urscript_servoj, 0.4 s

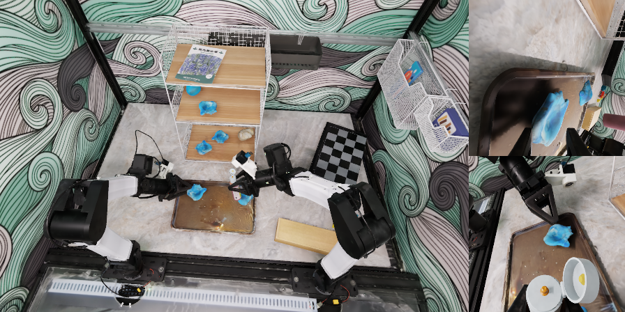R joints 29 96 51 -1 -53 -17, 266 4 130, -3 90 -44, 93 -14 -34, 28. L joints 1 89 33 -9 48 -30, 277 180 47, 27 -74 -61, 20 -58 79, 31. Camera -132 -21 894, 56 3 -83, 6 -100 1
servoj([0.5134, 1.6764, 0.8821, -0.0110, -0.9198, -0.2932]) # right
rq_move(178) # right
servoj([0.0115, 1.5605, 0.5687, -0.1650, 0.8368, -0.5228]) # left
rq_move(168) # left

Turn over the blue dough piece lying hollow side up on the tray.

servoj([0.3108, 1.4907, 0.6869, 0.1061, -1.0482, -0.4002]) # right
rq_move(255) # right
servoj([-0.0383, 1.5914, 0.5459, -0.0902, 0.8017, -0.6004]) # left
rq_move(217) # left
